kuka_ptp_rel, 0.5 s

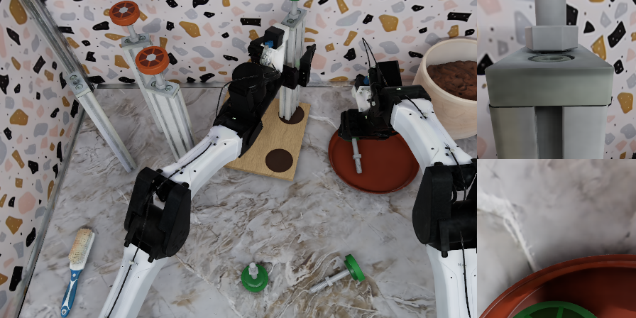R joints 7 146 128 -50 -12 3, 570 -203 36, 33 24 -91, 14 -97 -20, 58. L joints -29 151 129 30 1 0, 654 -43 254, 87 -47 15, -47 -88 0, 92. Camera 0 -10 853, 51 10 -85, 6 -100 -8

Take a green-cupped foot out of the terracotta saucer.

R: PTP_REL {A1 -0.09, A2 -1.51, A3 1.35, A4 -2.52, A5 -1.48, A6 -0.49}
R: GRIP(17.0)
L: PTP_REL {A1 0.09, A2 -1.75, A3 -3.04, A4 1.54, A5 0.07, A6 0.00}
L: GRIP(93.0)
